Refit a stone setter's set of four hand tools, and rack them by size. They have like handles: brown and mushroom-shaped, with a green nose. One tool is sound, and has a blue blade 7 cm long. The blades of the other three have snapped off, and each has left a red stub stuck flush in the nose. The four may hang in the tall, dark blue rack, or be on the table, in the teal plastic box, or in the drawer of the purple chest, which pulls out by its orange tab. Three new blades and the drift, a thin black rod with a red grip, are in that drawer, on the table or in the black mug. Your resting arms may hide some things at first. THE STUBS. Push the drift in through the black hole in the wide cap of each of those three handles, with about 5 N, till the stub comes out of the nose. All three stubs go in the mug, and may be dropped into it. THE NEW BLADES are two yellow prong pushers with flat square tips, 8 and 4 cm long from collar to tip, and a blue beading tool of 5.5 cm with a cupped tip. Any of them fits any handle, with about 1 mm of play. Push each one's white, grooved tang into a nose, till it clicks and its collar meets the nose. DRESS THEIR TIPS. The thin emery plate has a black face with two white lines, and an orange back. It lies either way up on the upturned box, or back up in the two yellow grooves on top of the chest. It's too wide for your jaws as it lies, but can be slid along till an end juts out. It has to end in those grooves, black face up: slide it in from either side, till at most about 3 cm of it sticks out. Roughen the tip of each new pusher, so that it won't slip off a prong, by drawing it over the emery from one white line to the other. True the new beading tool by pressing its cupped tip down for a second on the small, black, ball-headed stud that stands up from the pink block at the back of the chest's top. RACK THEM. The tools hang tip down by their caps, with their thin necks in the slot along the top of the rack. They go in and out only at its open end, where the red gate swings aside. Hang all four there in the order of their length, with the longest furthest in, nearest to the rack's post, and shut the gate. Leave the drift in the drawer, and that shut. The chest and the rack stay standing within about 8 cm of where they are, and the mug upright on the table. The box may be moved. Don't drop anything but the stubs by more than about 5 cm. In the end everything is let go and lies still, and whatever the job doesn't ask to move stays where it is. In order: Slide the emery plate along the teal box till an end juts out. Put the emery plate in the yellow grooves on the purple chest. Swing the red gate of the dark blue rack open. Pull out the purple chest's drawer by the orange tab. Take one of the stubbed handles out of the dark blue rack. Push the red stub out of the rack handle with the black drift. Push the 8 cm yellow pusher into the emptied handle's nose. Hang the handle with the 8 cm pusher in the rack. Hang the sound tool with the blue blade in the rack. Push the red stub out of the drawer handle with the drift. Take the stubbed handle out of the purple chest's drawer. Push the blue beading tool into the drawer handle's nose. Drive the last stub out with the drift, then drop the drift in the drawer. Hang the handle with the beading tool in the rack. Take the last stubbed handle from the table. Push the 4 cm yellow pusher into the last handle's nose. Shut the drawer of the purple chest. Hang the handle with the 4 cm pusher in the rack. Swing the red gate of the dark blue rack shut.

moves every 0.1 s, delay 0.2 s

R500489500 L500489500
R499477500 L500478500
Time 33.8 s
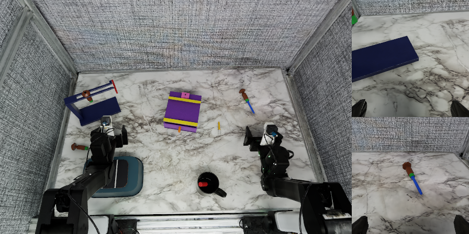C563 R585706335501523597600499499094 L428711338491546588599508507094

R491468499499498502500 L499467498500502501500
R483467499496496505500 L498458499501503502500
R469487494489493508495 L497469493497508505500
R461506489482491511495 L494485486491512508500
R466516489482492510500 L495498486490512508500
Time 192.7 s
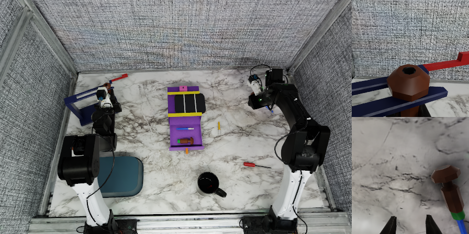C563 R589721374489593535594499533032 L423698377492500600600500508021

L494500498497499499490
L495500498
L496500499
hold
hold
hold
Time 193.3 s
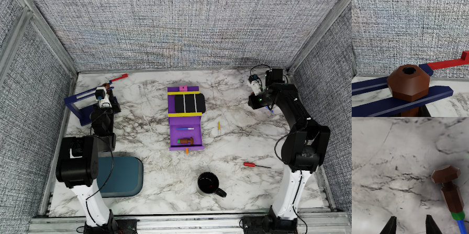C563 R589721374489593535594499533032 L422698377492502600600500508021

R514496498499493500500 L499500500500499499514
R527493496499486500500 L499500500501499500512
R539489495498480500500 L500500489500499500510
R542488494498477500500 L504497479
R524492493498481501500 L505493481503501500500
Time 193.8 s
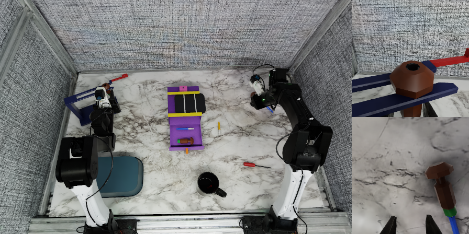C563 R597720374488593534592498540032 L421700376491505599600500509032

R514495489497480501500 L506483483507501500500
R509497489496481502500 L506478485509501500500
R510495493497482502500 L507479483508501500500
R510496493497486503500 L506479488508501501500
R505503492497490503500 L505479495508501501500
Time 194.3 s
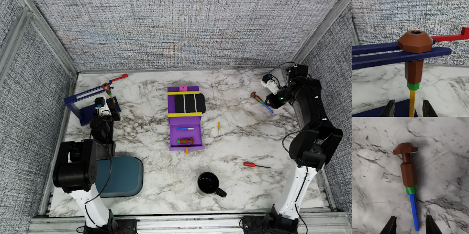C563 R608717374484594530582496557032 L422703367490510599600499510032

R497508494497492503500 L505481500508501501500
R491511497498494503500 L505483501507501501500
R491512499498495504500 L505483501507501501500
R490512500498496504500 L505484501507501501500
R490513501499497504500 L505484501507501501500
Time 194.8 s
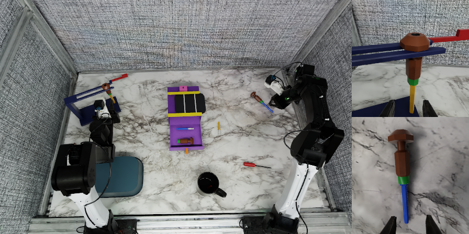C563 R612718372482594528578496562032 L422702365490508599600499510032

R490512502499497503500 L505486501506501501500
R491508502500497503500 L503490501504501501500
R490506502500497503500 L502494500
R491505501500497503500 L502497500
R491506500499497503500 L502499500
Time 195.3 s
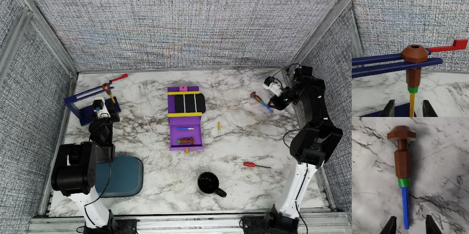C563 R611721373482594527578497563032 L422699365490503599599499510032

R490505499499497503500
R490505499499497503500 L502501500
R491504499499498503500 L501501501
R494504499 L501502501
R497503499 L501502500
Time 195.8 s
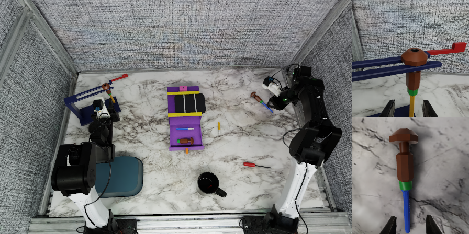C563 R610721373480594527576498564032 L422698365490502600600499510032

R500501498 L501502500
R500500499 L501502500
hold
hold
hold
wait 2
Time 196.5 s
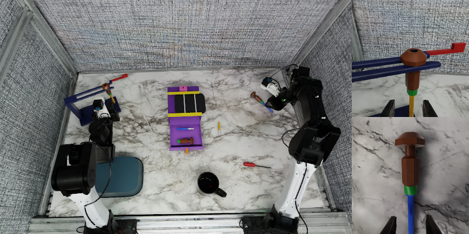C563 R609722373478594526576500565032 L422698365490502600600500510032

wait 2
R500504502
R498509504
R497512505
R497511505
R497510505
R498509505
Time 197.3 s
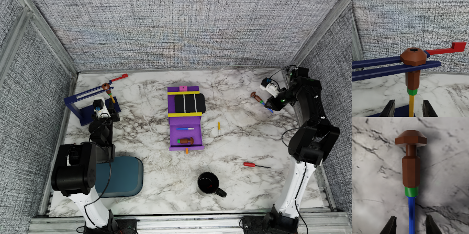C563 R608724373478594525576500565032 L422698365490502599600500510032

R498510505
R498512505
R497512506501500500500
R498509505
R499505504
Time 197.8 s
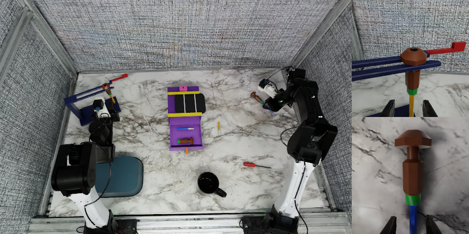C563 R607727374478594525575500566032 L422698365490502599600500510032

R500502504
R500501504
R499501504
R500501504
R500501503
R499501502
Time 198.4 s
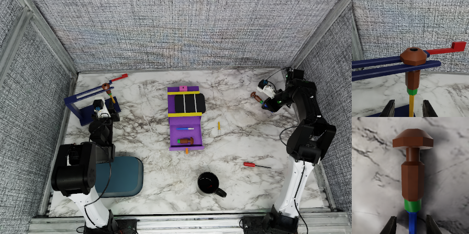C563 R607729374478594525575500566032 L422698365490502599600500510032

hold
hold
hold
hold
hold
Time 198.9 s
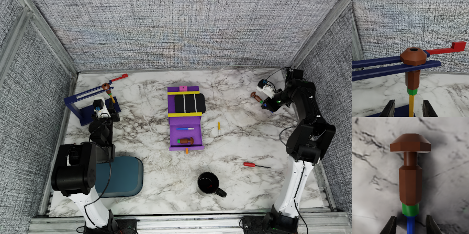C563 R607729375478594526575499566032 L422698365490502599600500510032

hold
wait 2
R501499500500500500468
R501499500500500500468
R501499500501500500488
R501499500500500500494
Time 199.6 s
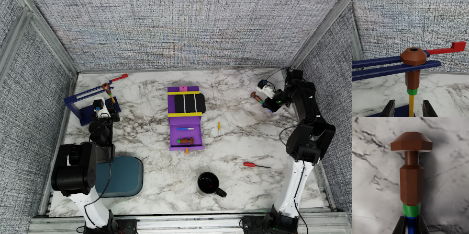C563 R607729375478594526576500565007 L422698365490502599600500510032

R501499500500500500493
R501499500500500500493
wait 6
R502486499 L514499494499504495500
R503473498 L528498488497507492500
R504461498 L539496484497510488500
R490463493501498503493 L543491483497511486500
R478470485499496507493 L541492483497511484500
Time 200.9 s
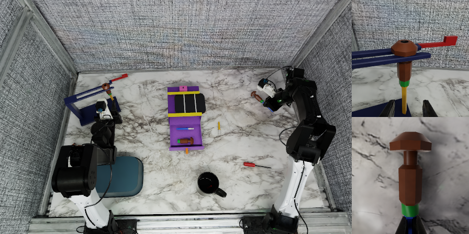C563 R607724375478594526576500565008 L429699362496506600600496504032

R468474480498494510493 L539495483496511484500
R461470480499493512493 L539497483495511484500
R454467482502492513493 L540497482495511484500
R450468482502491515493 L540497482495511484500
R449471482502491515493 L540496482495511484505
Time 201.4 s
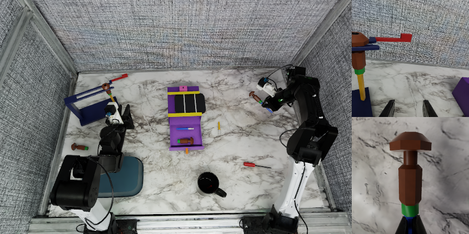C563 R598720369467592520573512568008 L446697355512509599597479490032

R451473483502492516493 L539497482495511484505
R451474482502492516493 L539496482495511484500
R451473482503492516493 L539496482495511484500
R451471482503492516493 L540495482494511484500
R451470483503493516493 L539494481494511484500
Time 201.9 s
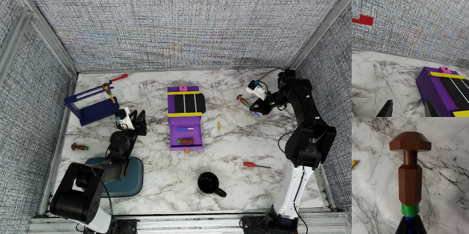C563 R581716361449585512563527573008 L463696348529511595590462477036

R452470484504493517493 L539494481494511484500
R452472483503493517493 L539495481495511484500
R452472483503493517493 L539496482494510484500
R452472484503494517493 L539494482495510484500
R452472483503494518493 L539492482495510483500
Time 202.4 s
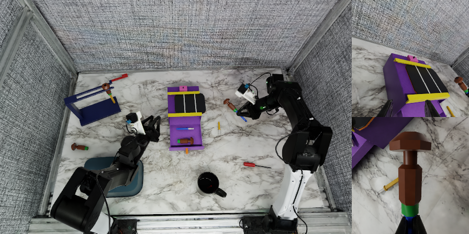C563 R564712354433575504550540577008 L480695340545511589578446467036

R453471483503494518493 L538491483496510483500
R453471483503494518493 L538491484496510483505
R452471483502494518493 L539491484496510483505
R453470482502494518493 L540491485496510483500
R453470482502494519493 L536489497498507486500
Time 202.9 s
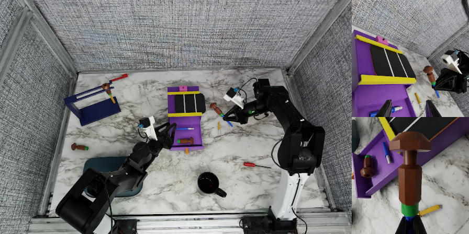C563 R547709346421561496535551579008 L496694332559508581562432462040

R454470482502494519493 L531487510499504488500
R457470483502495518493 L525486518501502491500
R468473488503496515493 L517489515501501493500
R473473491503497513493 L510492509501501495500
R477474493503498512493 L505495505500500496500
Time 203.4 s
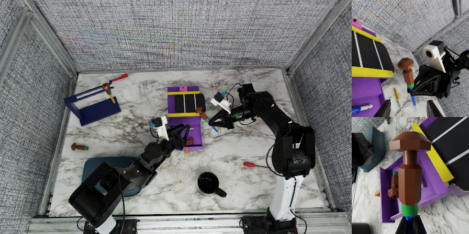C563 R530706339412546487520558579008 L508693333565504576552425459040

R478475491503498512493 L504495505501500497500
R479476490503497511493 L504494505501500497500
R482477492504497510493 L504495505501500497500
R485478494504498509493 L503494504501500497500
R487479494503498508493 L503495503
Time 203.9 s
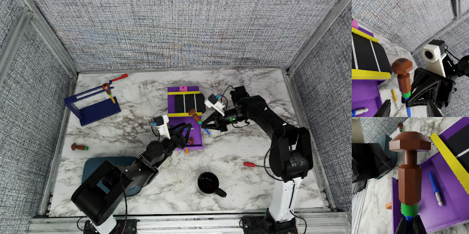C563 R523704336409538485512561578008 L509693333565503576551424460040

R488479494503498507493 L501496502
R488478494504498507493 L501498501
R488479493504498507493
R491480494504498506493
R493480496504498505493
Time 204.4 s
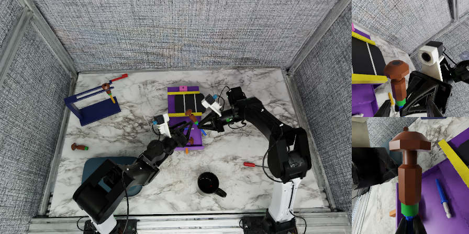C563 R520703335407534483509562578008 L509692334566501576549423459040

R496481497504499505493
R497481497504499505493
R497481497504499504493
R497482496504499504493
R497484497504499503493
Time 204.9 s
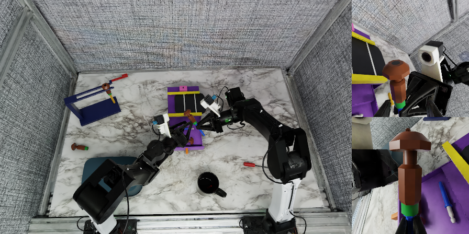C563 R519702335407532483508562578008 L509692334566501576549423459040

R497490498503499503493
R498497499
R500502499
R500503499
R500502500
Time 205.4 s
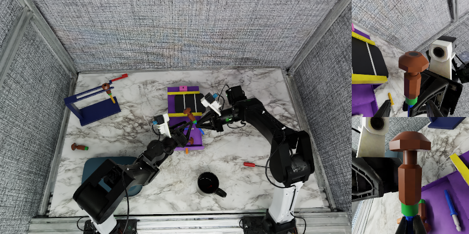C563 R518698334406530483504560580008 L509692334566501576549423459040

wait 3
L504500504
L507499508500501501500
L509499510
L507500507
L505504506499501503500
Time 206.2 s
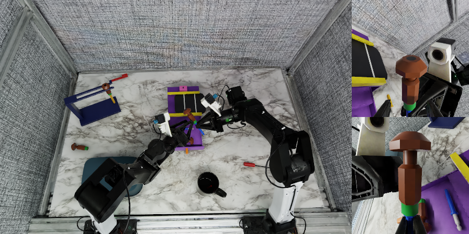C563 R518698334406530483505560580008 L511690336566499575548423458040

L505506505499501504500
L506506507499501504500
L506505507499501504500
L506505507499501504500
L504505505499501504500
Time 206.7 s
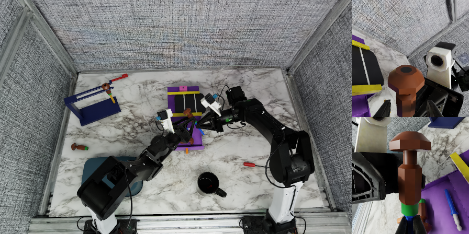C563 R518698334406530483505560580008 L513690338566500575548423458040

L502506503499501504500
L501507501499500503500
L500506501500500503500
L500505501
L500504501
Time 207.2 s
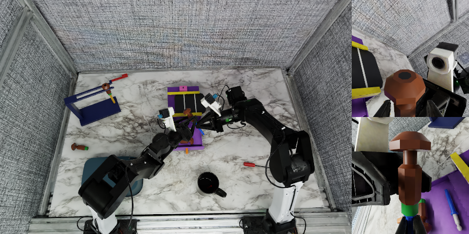C563 R518698334406530483505560580008 L514690339566501575549423458040

L500503501
L500503501
hold
hold
hold
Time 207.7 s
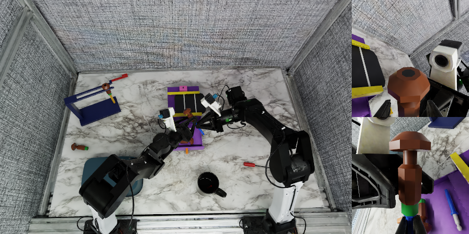C563 R518698334406530483505560580008 L514691339566502575550425457040

hold
hold
L500500500500500500460
L500499500500500500460
L500500500500500500481
L500500500500500500480
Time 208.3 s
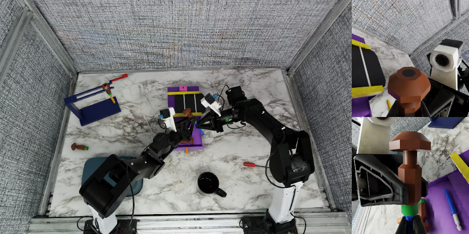C563 R518698334406530483505560580008 L514691340566502575550425457020

L500499500500500500480
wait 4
R500501500500500500514
R500501500500500499512
R500501500500500499509
L500497499
L500496500
L500495500
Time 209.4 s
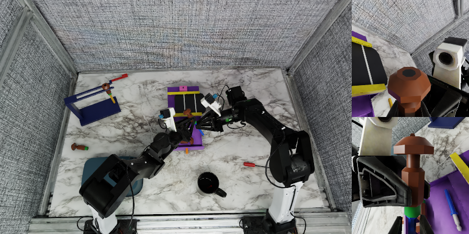C563 R518698334406530483505560580019 L514692340566504575551425458020

R515497503 L500496500
R529493506 L500496500
R528494506 L500496500
R530504495500500494500 L488493507500495503490
R527515481499497487500 L476487515501489507490
R521516479500496485500 L475485516501488508490
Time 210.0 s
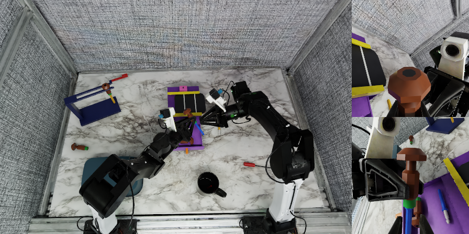C563 R525694337406531486506556583019 L514692340566503575551425458020

R524515478502495482505 L467478521502484509490
R527513477504495479505 L464479524501482511490
R524508480504496483500 L469487520500484510490
R527507479505496481500 L466487521499483512490
R530510477504496479500 L464488521499482513490
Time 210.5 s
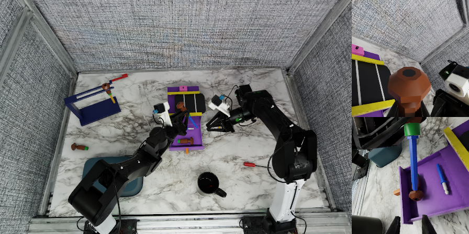C563 R531700331416550481512552585023 L505684346554507584564432464020

R527511480503497482500 L468490518499484511490
R528511478503496480505 L464486519500482512490
R530513477504495479505 L461486521500481513490
R525510479502496482500 L467488517499484511490
R528511478503496480500 L463488518500482511490
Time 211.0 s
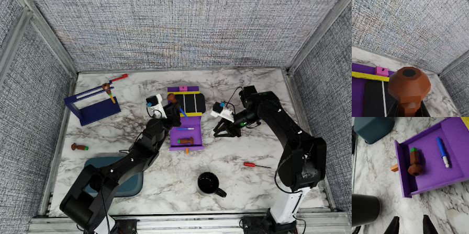C563 R539703326430569482518542589028 L496681353537513592578442476020

R531512477504495478500 L460491519500481513490
R536514473505494475506 L454493523500478515490
R536514473506493473506 L450495526500476516490
R536515473507493472506 L450503526500475516490
R537516475507493472500 L451513526498475517490
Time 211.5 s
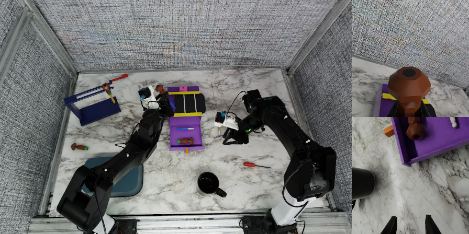C563 R549706318451585483522531592033 L483675361515514598588454493020

R538516477507494472500 L451523525497476518490
R538515479508494472500 L451522524498476517490
R529511485506496479500 L463514516499482513490
R529510486506496479505 L465511515501482511490
R530510486506497478505 L465510516503481511490
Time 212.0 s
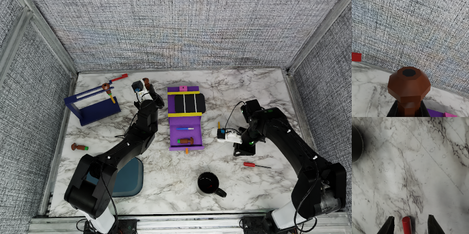C563 R560711309481597488521516596036 L467682371487516598595473517020

R527510486505497481500 L469509515503484509490
R528509485505497480500 L464514516502482510490
R530509486507497479500 L462515516502481511490
R527508486505498481500 L467510515503483510490
R524516489504499485500 L465513514502483510490
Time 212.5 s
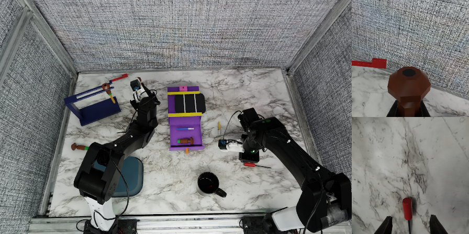C563 R568714304503600494517506598041 L458687377469511594593485533020

R522525494504500489500 L464514514502482511490
R519527494503500492500 L468511513502484509490
R513517498503501494500 L468512509502485509490
R508506503503501497500 L469510504501487507490
R506502502502501498500 L471507503502488506490
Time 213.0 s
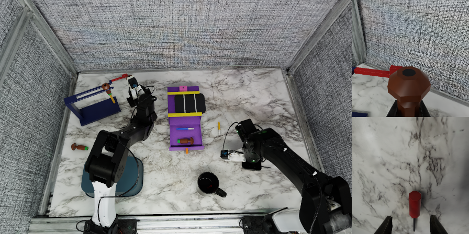C563 R573721301515599496515501599041 L447694384452505588588496548020

R507502499 L475507502501490505490
R507502498 L478505499501493503490
R506502497 L482504496500495502490
R505502497 L484504494500497501490
R505502496 L485507493
